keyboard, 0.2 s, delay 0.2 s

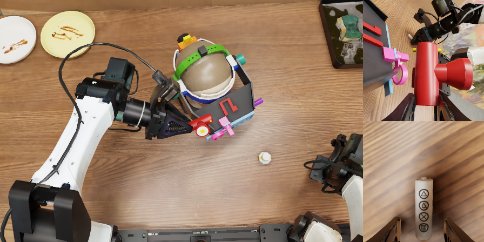R 374 872 146, 10 97 23, 90 1 -43, 39. L -8 660 218, 93 33 -15, 11 -64 -76, 22. Camera 888, -3 94 33, 100 3 0

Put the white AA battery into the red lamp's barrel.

R> x39 L> x22
